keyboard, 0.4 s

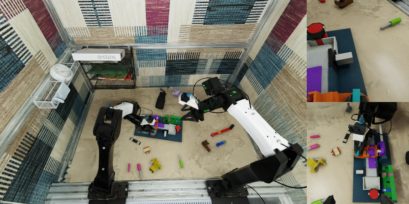R 143 578 393, -73 68 10, 15 2 99, 52. L -13 798 419, 80 50 -33, -37 -1 -93, 8. Camera 863, -1 78 63, 100 1 0

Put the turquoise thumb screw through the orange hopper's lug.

L> w1 x3
